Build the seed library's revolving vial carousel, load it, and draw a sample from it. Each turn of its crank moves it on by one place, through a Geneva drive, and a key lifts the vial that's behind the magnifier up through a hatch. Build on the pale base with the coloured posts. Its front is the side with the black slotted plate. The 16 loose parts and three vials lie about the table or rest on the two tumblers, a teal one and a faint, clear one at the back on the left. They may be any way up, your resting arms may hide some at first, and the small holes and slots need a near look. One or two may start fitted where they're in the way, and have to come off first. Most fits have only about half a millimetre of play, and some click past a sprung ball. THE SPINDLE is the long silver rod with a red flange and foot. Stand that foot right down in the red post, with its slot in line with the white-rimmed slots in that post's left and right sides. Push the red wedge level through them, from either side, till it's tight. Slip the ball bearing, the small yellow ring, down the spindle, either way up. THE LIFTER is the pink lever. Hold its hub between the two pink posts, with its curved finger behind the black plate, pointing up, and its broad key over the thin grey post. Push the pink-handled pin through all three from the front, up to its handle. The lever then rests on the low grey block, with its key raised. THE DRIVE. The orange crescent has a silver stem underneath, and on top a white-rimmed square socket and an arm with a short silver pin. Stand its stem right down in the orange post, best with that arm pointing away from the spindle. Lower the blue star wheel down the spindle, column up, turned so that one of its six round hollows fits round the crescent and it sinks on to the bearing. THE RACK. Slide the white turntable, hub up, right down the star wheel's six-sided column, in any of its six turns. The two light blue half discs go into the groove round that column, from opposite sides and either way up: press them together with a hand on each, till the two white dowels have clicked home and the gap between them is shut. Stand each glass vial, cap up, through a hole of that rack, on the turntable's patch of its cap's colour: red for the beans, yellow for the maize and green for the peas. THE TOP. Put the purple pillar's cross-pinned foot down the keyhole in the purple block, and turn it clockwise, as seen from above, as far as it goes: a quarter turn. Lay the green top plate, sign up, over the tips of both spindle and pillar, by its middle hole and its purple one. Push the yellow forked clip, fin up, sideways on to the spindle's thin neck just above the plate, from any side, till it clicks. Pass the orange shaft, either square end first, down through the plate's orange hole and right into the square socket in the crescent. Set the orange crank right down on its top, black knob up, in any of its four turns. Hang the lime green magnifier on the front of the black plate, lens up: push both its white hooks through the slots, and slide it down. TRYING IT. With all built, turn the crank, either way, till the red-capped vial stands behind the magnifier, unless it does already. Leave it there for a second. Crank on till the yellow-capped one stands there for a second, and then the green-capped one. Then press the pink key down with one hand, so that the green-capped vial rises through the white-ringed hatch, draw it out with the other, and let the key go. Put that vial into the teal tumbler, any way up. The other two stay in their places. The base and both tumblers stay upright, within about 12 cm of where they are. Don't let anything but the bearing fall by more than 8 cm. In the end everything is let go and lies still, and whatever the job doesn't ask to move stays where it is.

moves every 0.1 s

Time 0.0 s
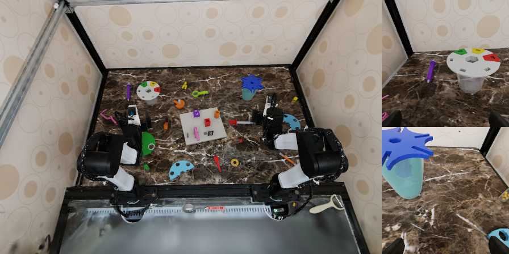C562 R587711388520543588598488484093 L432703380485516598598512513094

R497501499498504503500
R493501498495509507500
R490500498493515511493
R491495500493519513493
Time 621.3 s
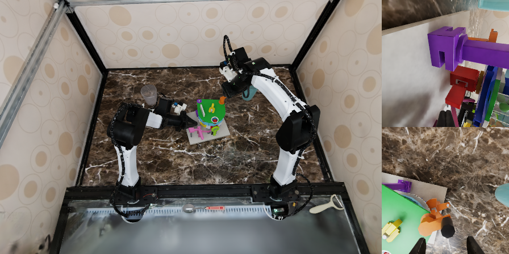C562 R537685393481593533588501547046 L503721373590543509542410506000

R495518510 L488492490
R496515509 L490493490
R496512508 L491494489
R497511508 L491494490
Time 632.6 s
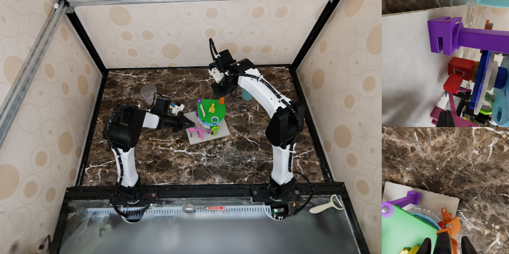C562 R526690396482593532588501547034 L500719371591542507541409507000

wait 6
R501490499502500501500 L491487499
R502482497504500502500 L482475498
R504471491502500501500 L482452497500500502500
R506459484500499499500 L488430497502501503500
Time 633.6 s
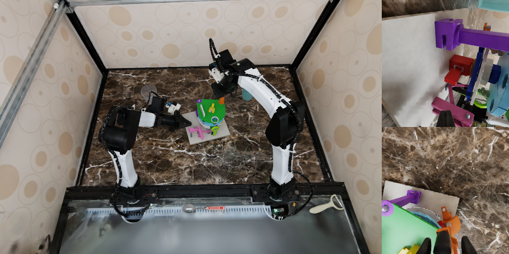C562 R526690396482593532588501547034 L496717371589544508543410511000

R503460471499497499505 L497435492503503506500
R501471459498496498505 L499456487501503509500
R499488446495494496500 L499481480496502513500
R500494457495496497500 L499496481494501511500
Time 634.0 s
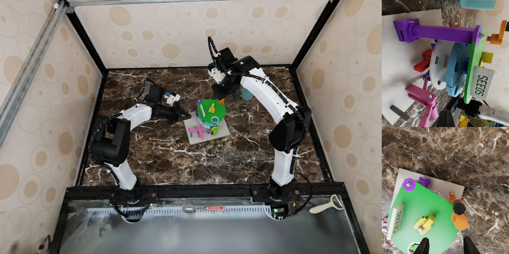C562 R525681385482594528586501552039 L496699370586550508549413507000

R500494461497497497505 L499496484497501513500
R500494461497497498505 L499492487500501514500
R500495453496497497500 L500488487502501516500
R498496452497496498500 L500488485502502519500
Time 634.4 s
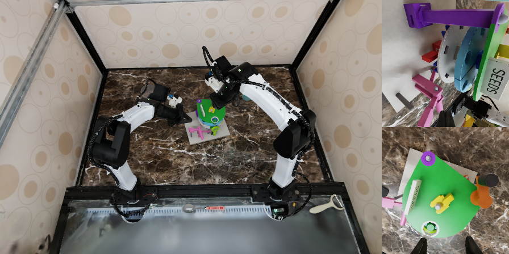C562 R523682374483596523582501557043 L497700366579561505561421509000

R499498457498497498500 L499491483502501521500
R503501467 L497494484501501519500
R504506480499501499500 L496496482500500520500
R504510489 L494496483500500521500
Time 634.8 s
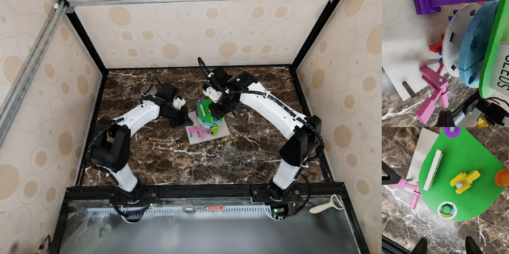C562 R523684363484597518580502560043 L499701361566575503575434507000

R503508495501502500500 L495494486501500518500
R502502498 L494495489501499515500
R501495499503501501500 L492499491500498514500
R501494499503501501500 L493500494500498510500
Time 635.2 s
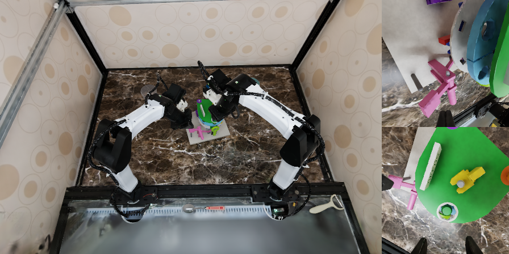C562 R523687363485597517580502559043 L499702358554584502584446506000

R502494498503501501500 L495500496501499506500
R502494498503501501500 L495503498500499504500
R502494498503501501500 L496505498
R502494498 L497505497
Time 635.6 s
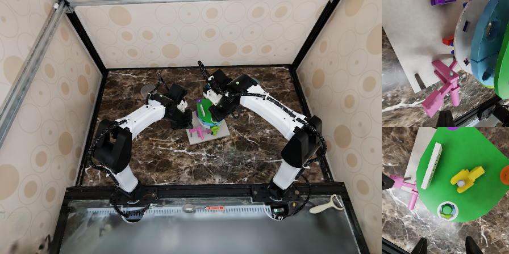C562 R523686363484597519580502559043 L498702358552585503585448506000

R502496499 L497505497
L497505497
L497505496
L497505496
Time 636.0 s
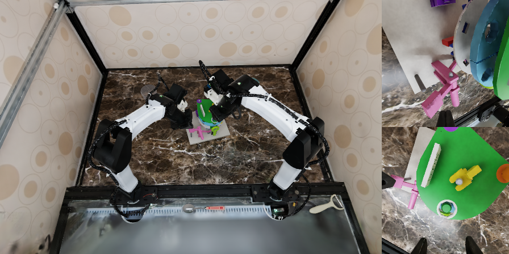C562 R524685362484597520581501559043 L498702359552585503585448505000

L497505496
L498504496
L498503497
L499502497
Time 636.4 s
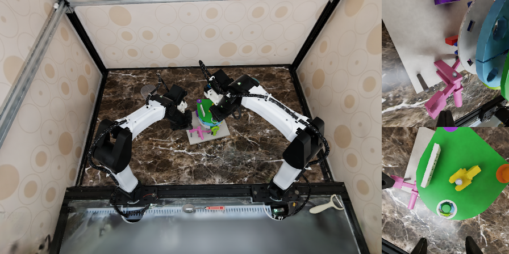C562 R524685363484597520581501559043 L498704358551586503586449506000

L499501498
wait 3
L500503499
L500506499
L499507499
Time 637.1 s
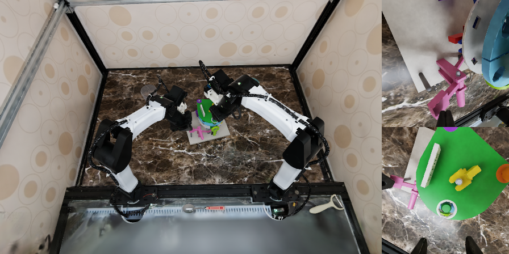C562 R524685363484597520581501559043 L497705357550587502586450507000

L500507501
L501507503
L502507504
L502508504
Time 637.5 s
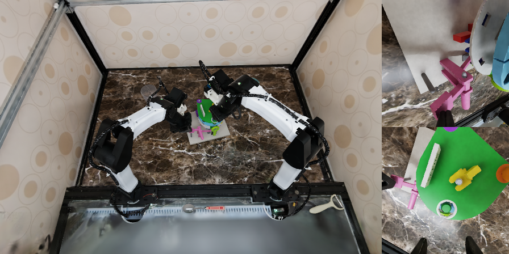C562 R524685363484597520581501559043 L497707356550587501587450507000

L502509504
L501508504
L501508504
L501508504502500498500
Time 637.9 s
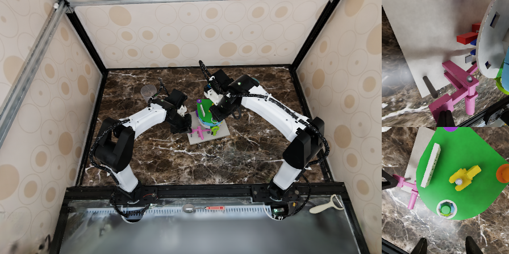C562 R524685363484597520581501559043 L497710356550587502586450507000

L501508504
L501509504
L501509504
L501508504
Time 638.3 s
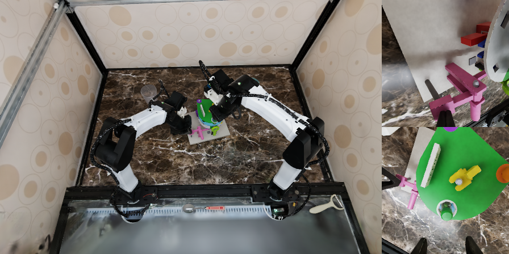C562 R524685363484597520581501559043 L497712356550586502586450507000

L501505504
L501504504
L501504503
L501504503
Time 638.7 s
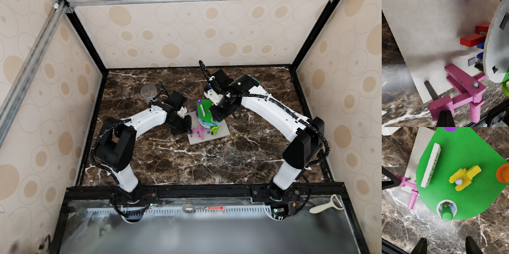C562 R524685363484597520581501559043 L497712357551586503586449506000

L501505502
L500500500
L500500500
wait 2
R500509501502500502500
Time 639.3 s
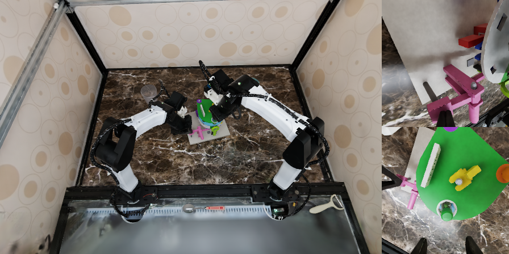C562 R524685363484597520581501559043 L498712357551586503586449506000

R500517501504500504500
R500518501505500505500
R496509506506500506500
R491501511507500507500
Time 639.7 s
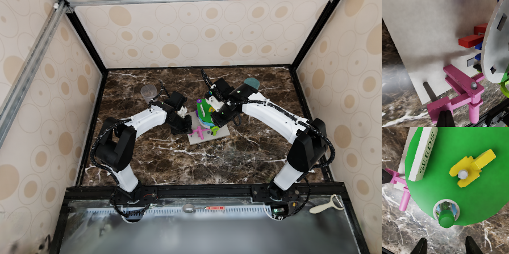C562 R525693361483596521581501559043 L498712357551586503586449506000

R491500511506500505500
R492502509504499504500
R494501507503499503500
R495502506502499502500
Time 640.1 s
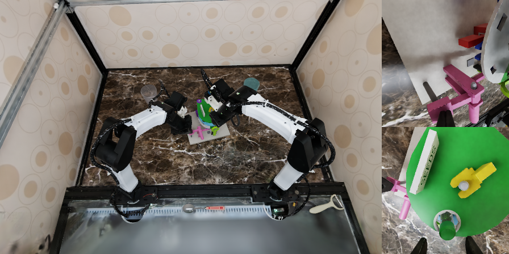C562 R523694363481595524581502559043 L498712357551586503586449506000

R496505505
R496506505
R497506504
R497504503
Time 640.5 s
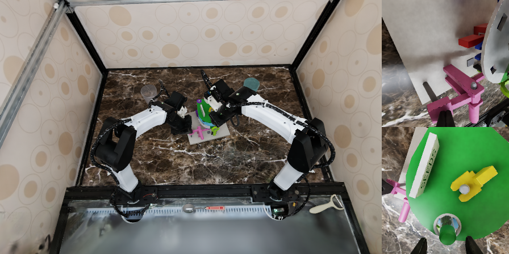C562 R523695363480595525581502559043 L498712357551586503585448506000

R497504503
R498504503
R498503502
R498503502
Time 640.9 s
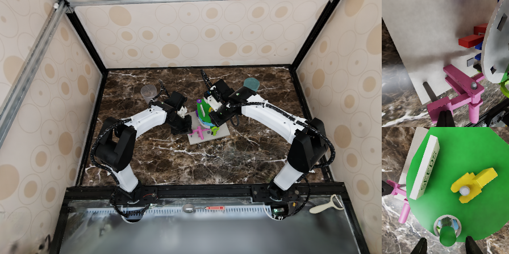C562 R523695364480595525581502559043 L498712357551586503585448506000

R498504502
R499504501
R499503501
hold
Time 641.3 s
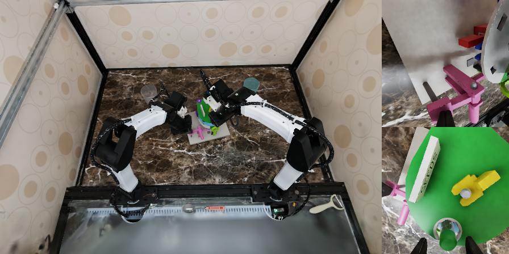C562 R522696364480595525580501560043 L498712357551586503585448506000

hold
hold
R500499500500501501460
R500499500500501501460
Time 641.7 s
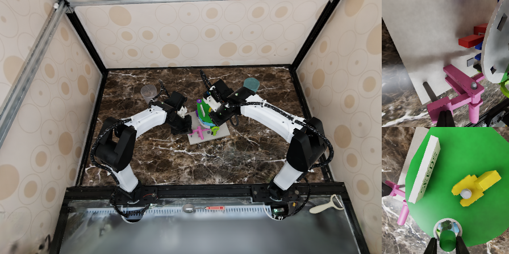C562 R522696364480595525580501560022 L498712357551586503585448506000

R500499500500501501478
R500500500500501501484
R500500500500501500484
R500499500500500500484
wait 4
R500495500
R500490500
R500484500
R500478500
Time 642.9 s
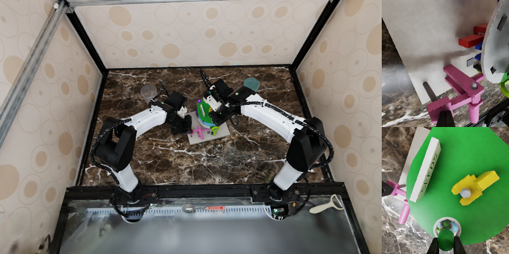C562 R522695364480595525580502560017 L498712357551586503585448506000

R500473500
R501472500
R502475498
R502479497
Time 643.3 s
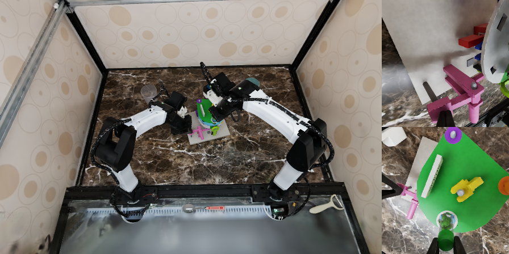C562 R522687365478594526580502560017 L498712357552586503585448506000

R503487497
R502493497
R502497497
R501497499
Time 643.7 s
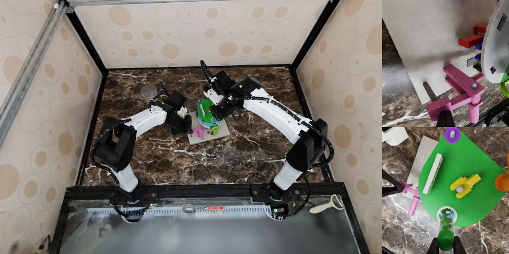C562 R522685364479595525580502560017 L498712357552586503585448506000

R500496500
R500495500
R500496500
R500497500
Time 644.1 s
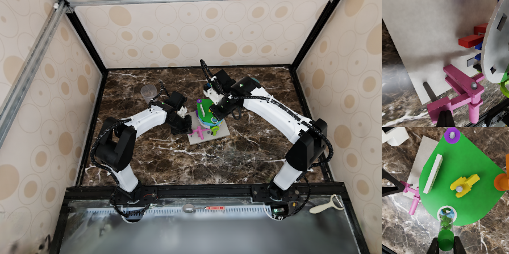C562 R522684364480595525580502560017 L498712357552586503585448506000

hold
hold
hold
hold
R510495511501503500490 L500495500
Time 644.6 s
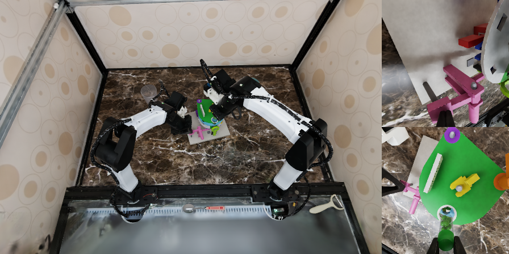C562 R522684364480595525580502560017 L498712357551586503585448506000

R519490521501506501490 L500490500
R518490520501506501490 L500490500
R521491522501506500490 L500487501
R523494522500505499490 L501483502
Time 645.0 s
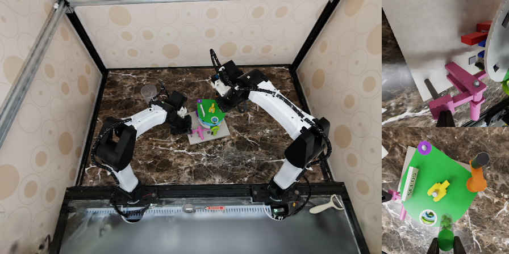C562 R529680372481594528586502552017 L497712356550586501586450507000

R527493528500506499490 L502480504
R523495521500505499490 L502481504503500499500
R522498521500505499490 L501481504503500499500
R523501521500505499490 L501480503503500499500
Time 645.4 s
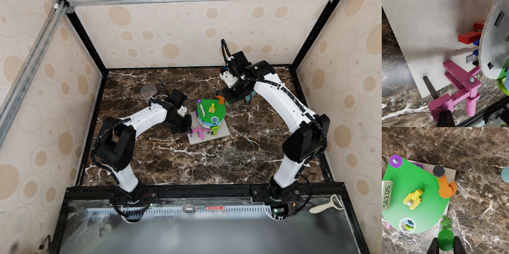C562 R537679380484594530590502544017 L497710356550587500586450508000

R527502528501506499490 L502477504504500499500
R522502522501504500490 L502478504504500498500
R522502523501504500490 L500474503504500498514
R521501525502505500490 L497469502504500498508
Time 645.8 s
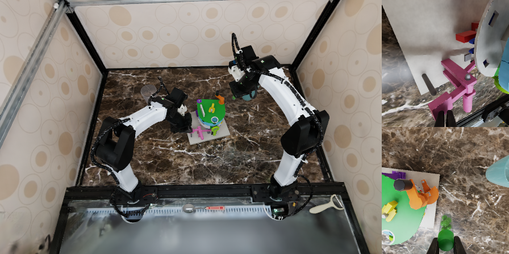C562 R544680388487594531593501537017 L497708356549587499587451508003

R524501531502506500490 L496463502505500498505
R520501524501504500490 L497466503505500498500
R522501524501505500490 L489462500505500498525
R523501524501505500490 L481460497505500498525
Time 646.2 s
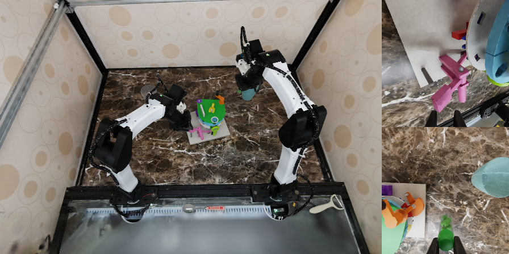C562 R552680397489594533596501529017 L496704356549587499587451508018

R527501529501507500490 L474456494505500498514
R521502522501505500490 L481461495506500497500
R521506522500505500490 L485463494505501497519
R522508522500505500490 L485466493504502497519
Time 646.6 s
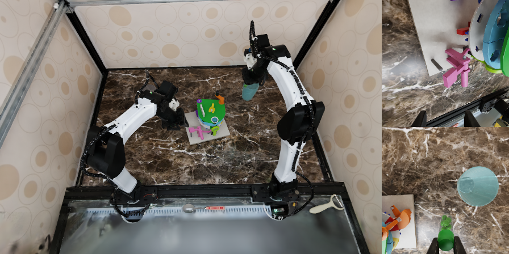C562 R560681406492593535598501520017 L489696355548588500587452509045

R524508527501506500490 L484466493504502497510
R519508520501504500490 L488468494505502497500
R517508516501504500490 L492470494505502497510
R512507514501503500490 L494473495504502496510
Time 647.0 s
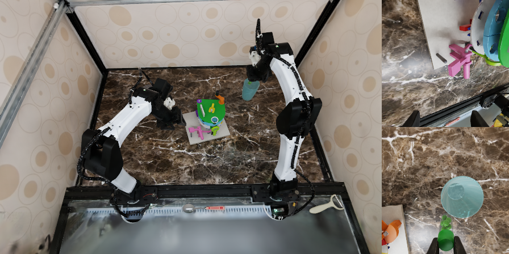C562 R566684412494593535599501514017 L485692354548588500587452509055

R511506516502503500490 L494475496504501496505
R510506516502503500490 L495475496505501496500
R511506513502503500490 L496475496505501496500
R508502511 L498476498505501496500
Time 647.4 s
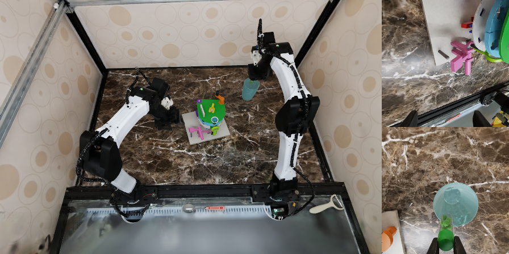C562 R569687416495594535599501512017 L483691353548588499587452509059

R506501510503502500490 L499478499505501496500
R505500511503502500490 L501480499505501497500
R506502512503502500490 L501481499505501497500
R507503512502502500490 L501481500506501497500
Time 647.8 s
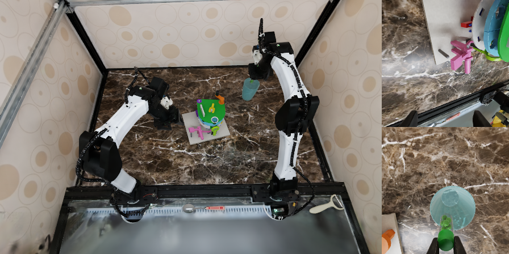C562 R570687417495593535599501510017 L482690353548588499587452509059

R507503511502502500490 L501482500506501497500
R505501509 L501484500505500497500
R504500506 L501489500503500497500
R502499505 L501495500
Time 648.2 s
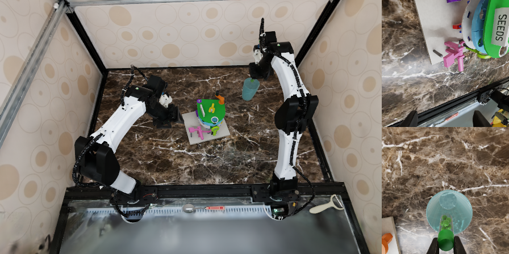C562 R571688419495593536600501509017 L483685353551586503586449506059

R502500504
R502501503
R502501503
R502501503
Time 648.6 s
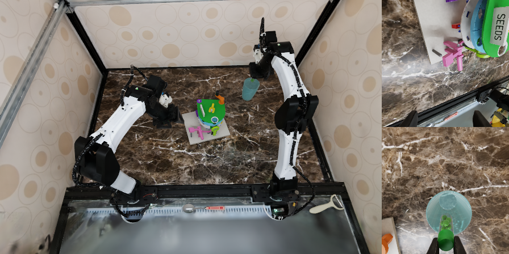C562 R572688419495593536600501509017 L483685353551586503586449506059

R501501503
R501501502
hold
hold
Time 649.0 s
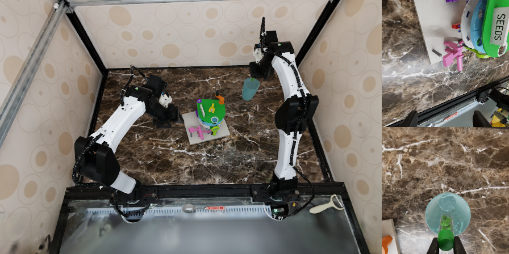C562 R572687420495593538600501509017 L483685353551586503586449506059

R500502500
R500502499
R500502499
R500502499
R500502499
R500502499
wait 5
R500509502
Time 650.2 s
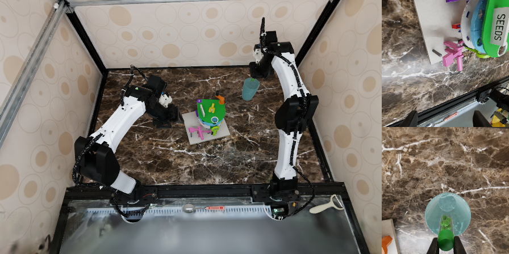C562 R572688420496593537600501509017 L483685353551586503586449506059

R501518504
R501524506
R501522508
R501518511504500500490
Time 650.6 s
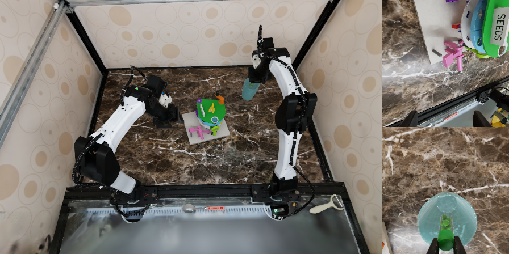C562 R572698420496594533600501509017 L483685353551586503586449507059

R500515512505500500490
R500512512505500500490
R500510512505500500490
R500508510504500500490
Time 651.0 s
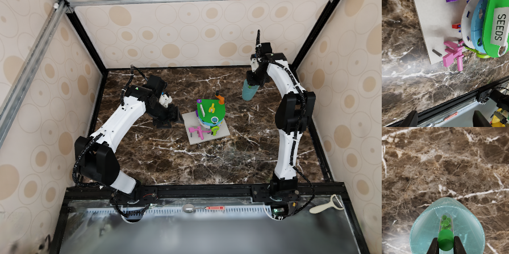C562 R572703422496593535600501509017 L483685353551586503586449507059

R500508509
R500508507
R500507506
R500506505
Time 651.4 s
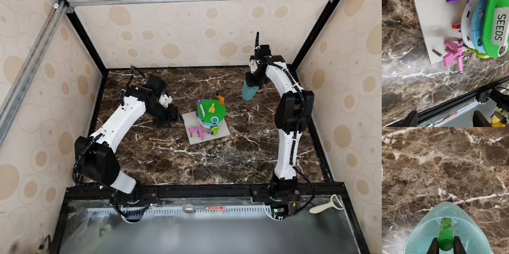C562 R572707423496593536600501509017 L483685353551586503586449507059

R500506505
R500506504
R501504504
R501501503
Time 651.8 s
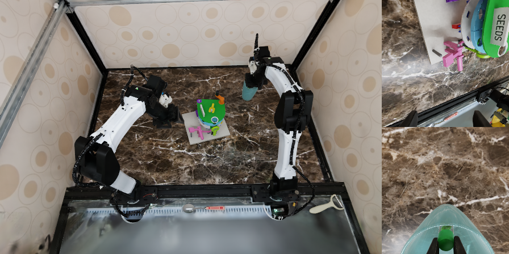C562 R572709424496593536600501508017 L483685353551586503586449507059

R500499503
R500498502
R500498502
R500498502
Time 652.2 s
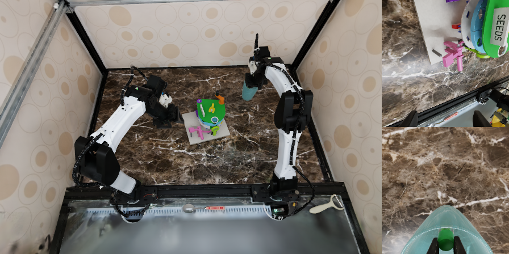C562 R572709424496593537600501508017 L483685353551586503586449507059

R500498501
R500498501
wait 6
R500499500500500500514
R500499500500500500507
R500499500500500500506
hold
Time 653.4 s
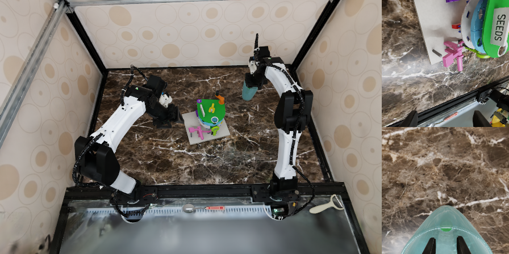C562 R572709424496593537600501508024 L483685353551586503586449507059

hold
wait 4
R500487499
R500476498
R500466496
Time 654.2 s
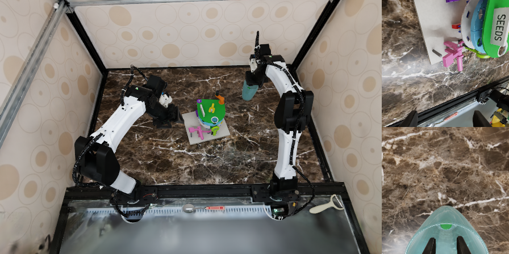C562 R572704425496592539600501508024 L483685353551586503586449507059

R500464492
R501464477497500500515
R501464465496500500515
R501461456496500500522
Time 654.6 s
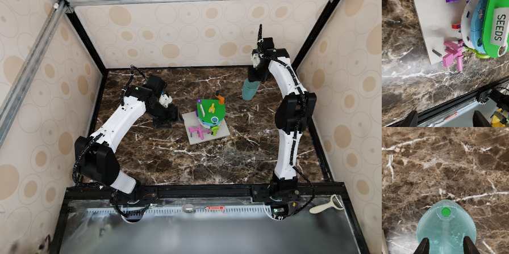C562 R572696422496593537600501508042 L483685353551586503586449507059

R501454455499500500514
R501459461500500500514
R501470468499501500507
R501485477
